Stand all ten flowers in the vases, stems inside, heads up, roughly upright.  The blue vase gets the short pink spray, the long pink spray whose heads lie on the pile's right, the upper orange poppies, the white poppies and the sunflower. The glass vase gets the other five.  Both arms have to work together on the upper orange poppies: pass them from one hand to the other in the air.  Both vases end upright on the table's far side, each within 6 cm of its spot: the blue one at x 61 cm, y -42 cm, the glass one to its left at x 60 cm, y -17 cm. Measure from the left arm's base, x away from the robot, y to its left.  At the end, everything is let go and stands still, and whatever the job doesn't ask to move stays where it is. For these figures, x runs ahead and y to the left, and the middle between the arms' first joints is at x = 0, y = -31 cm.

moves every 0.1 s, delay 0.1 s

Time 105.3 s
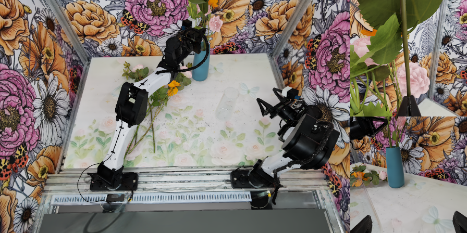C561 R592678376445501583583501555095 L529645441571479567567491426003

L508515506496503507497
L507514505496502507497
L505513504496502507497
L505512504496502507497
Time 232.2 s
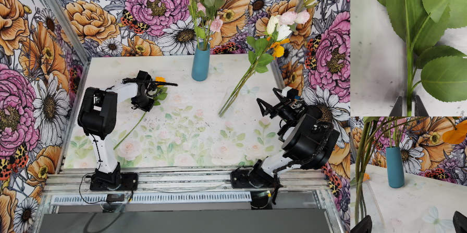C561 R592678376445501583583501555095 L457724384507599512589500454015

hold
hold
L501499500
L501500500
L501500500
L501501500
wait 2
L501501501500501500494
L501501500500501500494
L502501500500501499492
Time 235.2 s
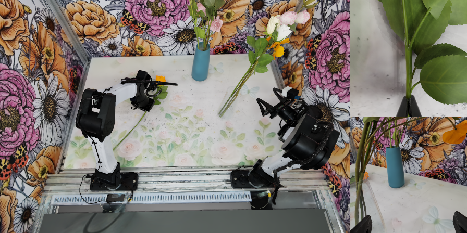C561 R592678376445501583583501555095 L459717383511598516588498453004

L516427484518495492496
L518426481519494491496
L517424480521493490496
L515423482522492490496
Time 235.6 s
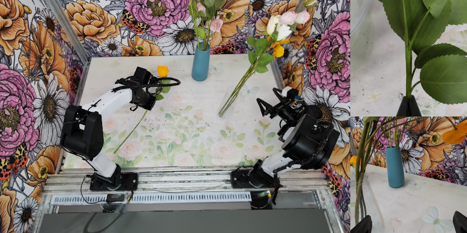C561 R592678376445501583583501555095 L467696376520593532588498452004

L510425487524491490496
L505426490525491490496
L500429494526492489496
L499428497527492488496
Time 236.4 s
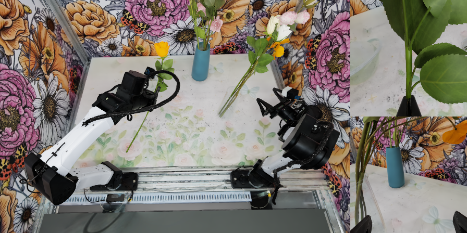C561 R592678376445501583583501555095 L475661366536566566588499453004

L517411499529499481496
L511426502524498484496
L513416501524499481496
L505427503520497484496
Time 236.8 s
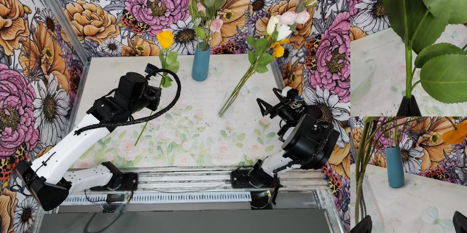C561 R592678376445501583583501555095 L481650365544554572586498449004

L515414499522501481496
L508426501519499483496
L516417498520502480496
L523412496520504478496
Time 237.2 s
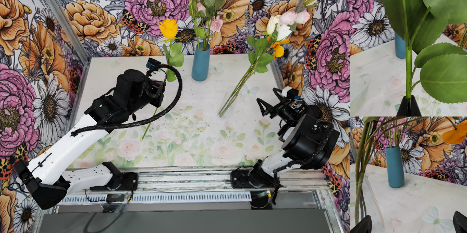C561 R592678376445501583583501555095 L489637363554541574582495443004

L518421497518503480496
L521415495519505478496
L522411493519506477496
L517419493517505479496
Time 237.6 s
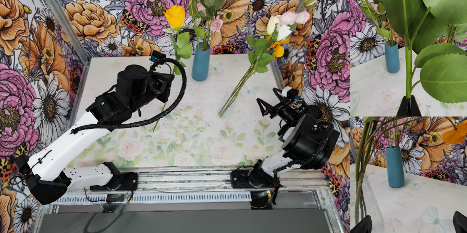C561 R592678376445501583583501555095 L498626362562530572577493437004

L520412491518506477496
L507427493515503481496
L515417490516506478496
L506428491514503481496
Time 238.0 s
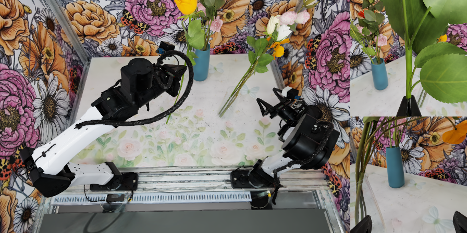C561 R592678376445501583583501555095 L507614361571518568570490430004

L514416488516506478496
L505427490514503480496
L511416488516506478496
L502428489514504480496
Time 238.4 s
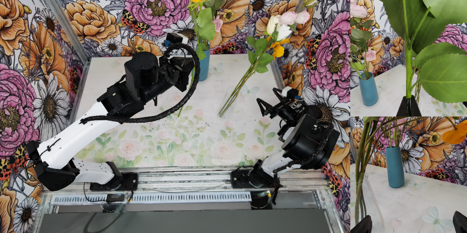C561 R592678376445501583583501555095 L514606360576509565565489425004

L510416486516506478496
L501427487514504480496
L508426490515505479496
L511431493515505478496
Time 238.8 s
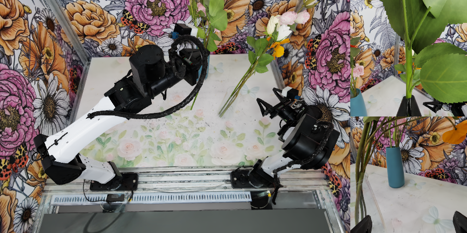C561 R592678376445501583583501555095 L522597358581499559559489420004

L514432494515505478496
L516444499514503478496
L515453503514501478496
L508456504513500479496
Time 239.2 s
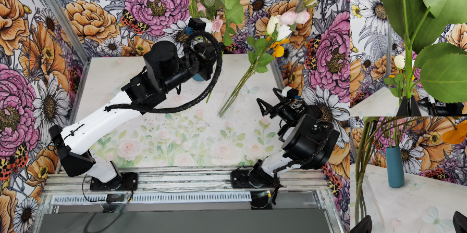C561 R592678376445501583583501555095 L534595361583489554553489416004

L508461507513499479496
L506465508512499480496
L501465505511499481496
L500471504510499484496
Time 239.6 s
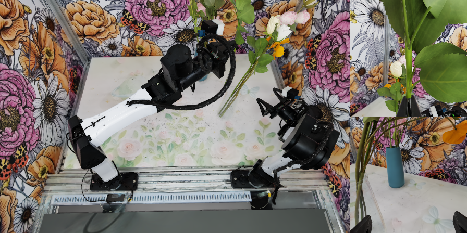C561 R592678376445501583583501555095 L543598366583481553552490415004

L497471502509498485496
L496472501508498485496
L493472500507498487496
L492473499506498488496
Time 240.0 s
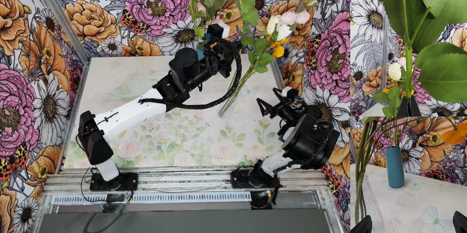C561 R592678376445501583583501555095 L547601369582477552551490414004

L491473499506498488496
L491473499506498488496
L491474499506498489496
L491475499505498489496
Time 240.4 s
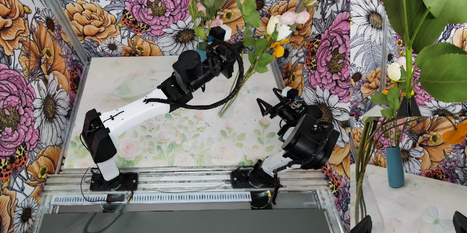C561 R592678376445501583583501555095 L549602370582475551551490414004

L491474498505498489496
L491474498505498489496
L489473498505498490496
L487472498505498490496
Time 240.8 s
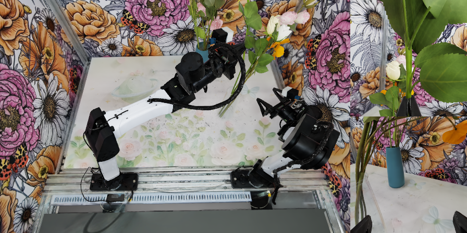C561 R592678376445501583583501555095 L551604370582474551550490414004

L486470497505497490496
L485469497505497490496
L485469497505497490496
L485470497505498490496
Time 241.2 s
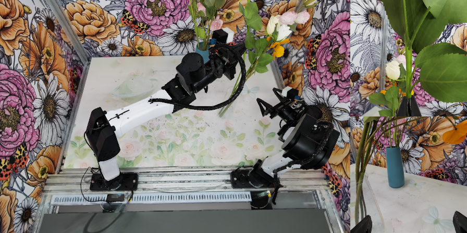C561 R592678376445501583583501555095 L550603370582472551550490414004

L486472497504498491496
L488476497503498493496
L490481498502498495496
L491484498502499496496
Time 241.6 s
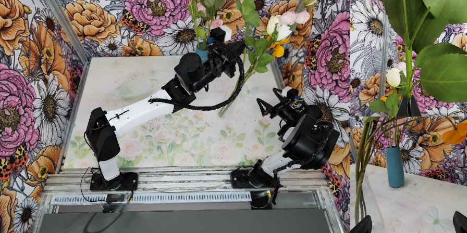C561 R592678376445501583583501555095 L549600370580468551551490415004

L493486497501500497496
L494488497
L495490497
L497494498
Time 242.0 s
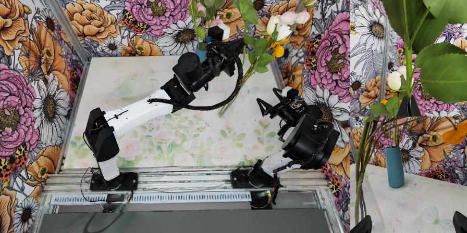C561 R592678376445501583583501555095 L547598370579465551551490415004

L499497499
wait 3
L501512502
L502525504499500500496
L504539506
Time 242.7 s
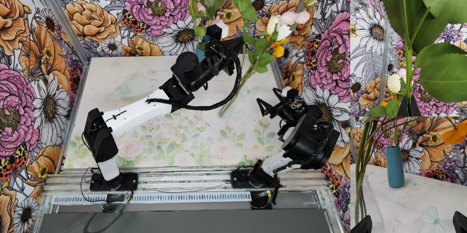C561 R592678376445501583583501555095 L547597369578463551551489414004

L506551507498501502496
L509553509498501503496
L512553511499501503496
L516555513499501504496
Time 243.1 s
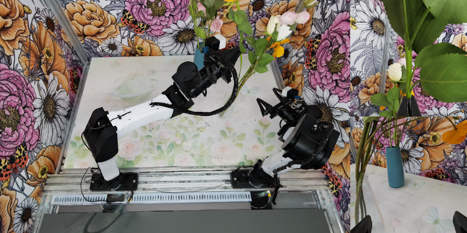C561 R592678376445501583583501555095 L547607370578464551550488414004

L521563517497501507496
L525568518496501511496
L526569518495501512497
L528570517495501515497
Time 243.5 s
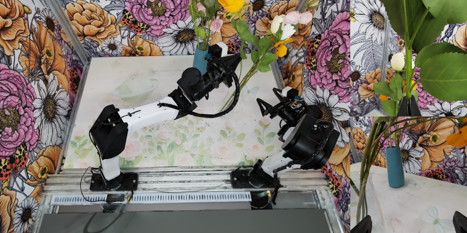C561 R592678376445501583583501555095 L552618373580468551551489415004

L528568516494501516497
L521553512496501513496
L519545510496501513496
L518539509497501513496
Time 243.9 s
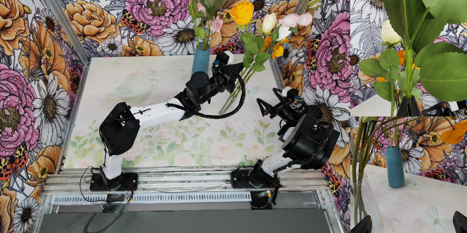C561 R592678376445501583583501555095 L557631376582479553552489415004

L516535508498501512497
L516540508497501513496
L516544507496501514496
L516543507496501514496
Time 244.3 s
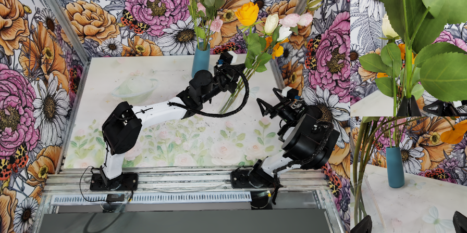C561 R592678376445501583583501555095 L560634378583484553552491415004

L514539506497501512496
L513536505498501511496
L512535505498501511496
L512535505498501511496
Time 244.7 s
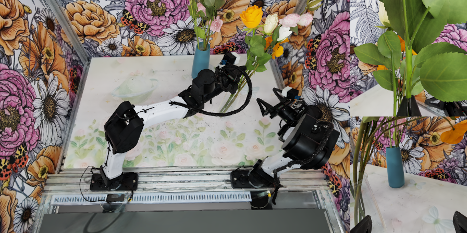C561 R592678376445501583583501555095 L562637379584490553553492415004

L512536505497501511496
L513537505497501511496
L512536504497501510496
L510533504498501509496
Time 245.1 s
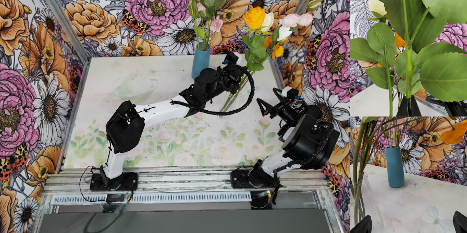C561 R592678376445501583583501555095 L563640380584494553553493416004

L508530503499501508496
L507528503499501507524
L507527503499501507524
L507527503499501507518
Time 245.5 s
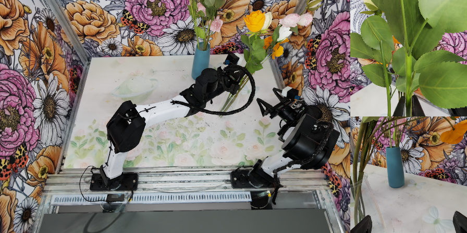C561 R592678376445501583583501555095 L563641380584495553553494416027

L507525502499501506500
L505518501499501504500
L502508500
hold
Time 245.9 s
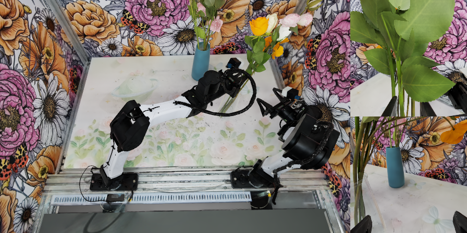C561 R592678376445501583583501555095 L565648381585501553553495415027

L499497499
L499497499
L499497500
L499497500
L499497500
L499497499
L499497499
L499497499
L499497500
L499497500
L499498500
L499498499
L499498499
L499498500
hold
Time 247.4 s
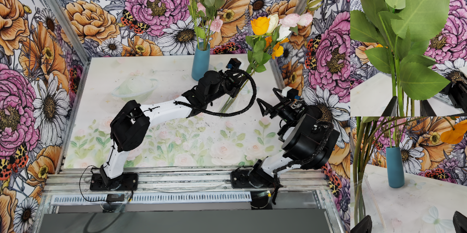C561 R592678376445501583583501555095 L565648381585501553553496415027

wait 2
L488497492
L477494485
L466490479
L461479476
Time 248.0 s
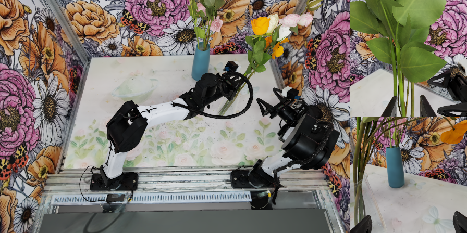C561 R592678376445501583583501555095 L560651377585504553553495415027

L463476477502500497500
L468495482501502500517
L473516487500504503517
L478530492499504505509
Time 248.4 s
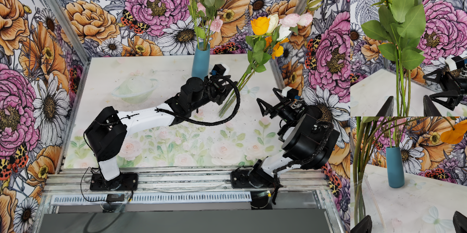C561 R592678376445501583583501555095 L549646369586501551551495414044

L484540499498504507520
L490539501500505506520
L493538502501506506511
L496529503501505505500
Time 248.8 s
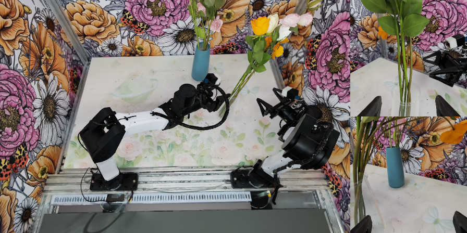C561 R592678376445501583583501555095 L544658369588509547548496412063

L498536504500505506519
L499543504499505507519
L498550504498505508510
L498548504498505508500
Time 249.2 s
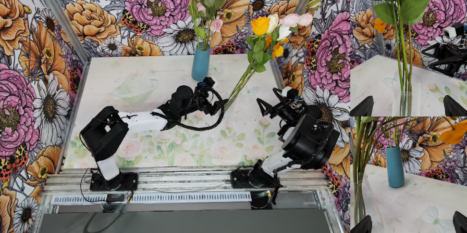C561 R592678376445501583583501555095 L543666369589512543544497410082

L499535504499504506500
L499528503500503505512
L499525503500502504512
L498528503499502505507
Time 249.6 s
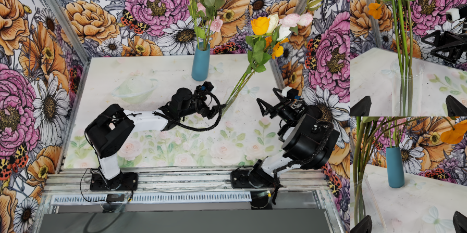C561 R592678376445501583583501555095 L543672369590515540541498409094

L498529504499502505500
L498529505499501505500
L498527504499501505500
L498527504499501505500
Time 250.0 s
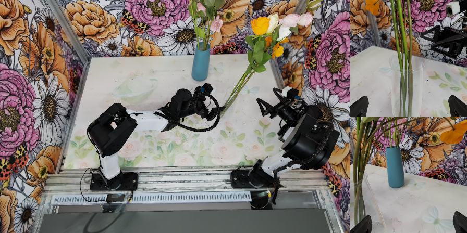C561 R592678376445501583583501555095 L543675369591517539540498408094

L498526504499501505500
L498524504499501504500
L498522503498501504500
L498519503498500504500
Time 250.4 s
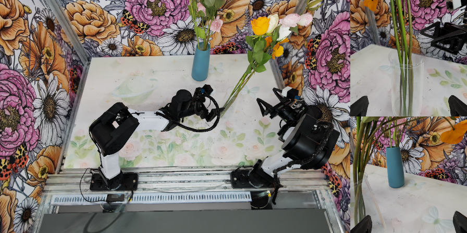C561 R592678376445501583583501555095 L542677369591517538539499408094

L498518503499500504500
L498518503499500504500
L498518503499500504500
L498517503498500503500
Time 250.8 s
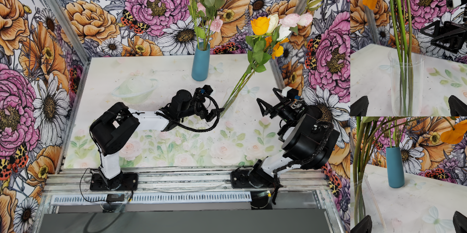C561 R592678376445501583583501555095 L542680370591519538539499408094

L498512502
L499505501
hold
hold
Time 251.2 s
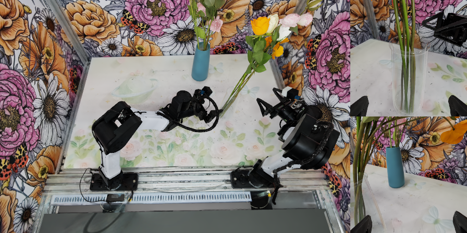C561 R592678376445501583583501555095 L542682370590521537539498408094

hold
L511502504
L522506509
L534506514
L538500515
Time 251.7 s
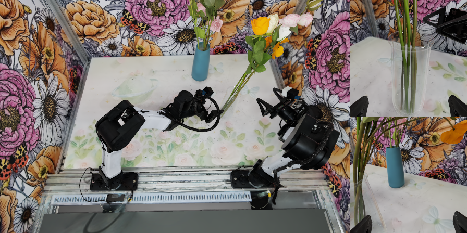C561 R592678376445501583583501555095 L545686373590522537539498408094

L529493509
L527494506
L524496506
L525499507
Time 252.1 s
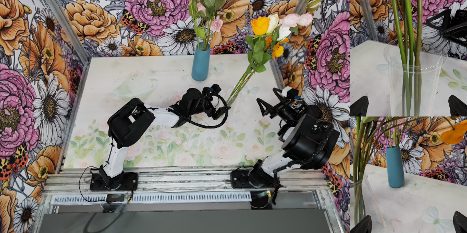C561 R592678376445501583583501555095 L553685377591520537538499407094

L520500504
L517499502
L516498502
L516497502
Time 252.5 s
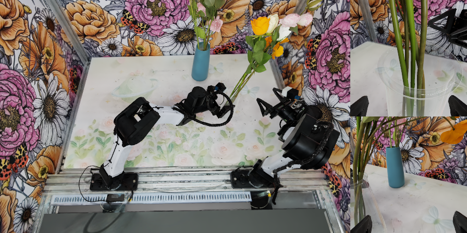C561 R592678376445501583583501555095 L557686379591520537538500408094

L516498502
L515498501
L515498501
L515498501
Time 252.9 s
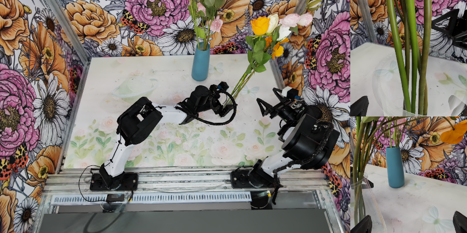C561 R592678376445501583583501555095 L560687380590520538538500408094

L512497500
L510497498
L507497498
L507496498
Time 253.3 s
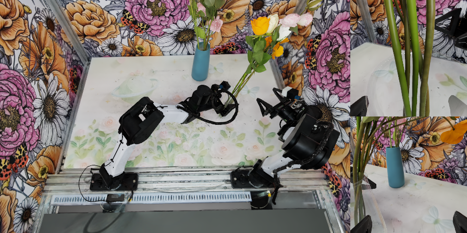C561 R592678376445501583583501555095 L561687381590521538538500408094

L507496498499499500460
L507496498499499500460
L506496500500499500474
L503497501500499500478
